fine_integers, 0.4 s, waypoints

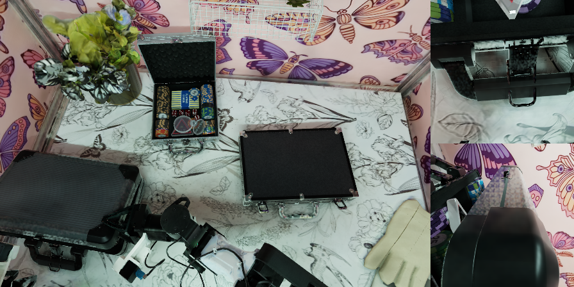R 216 236 122, -2 100 -6, 27 6 96, 46. L 85 416 92, 47 -6 -88, -13 -99 0, 45. Camera 141 -17 775, 42 5 -91, 10 -100 -1
21641,23645,12212,-2691,-21325,-20103,4569,8451,41610,9175,30132,-2054,7532,4523

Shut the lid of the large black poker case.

19691,24842,12554,-3290,-21665,-20036,3516,8466,41565,9164,30139,-1989,7471,4406
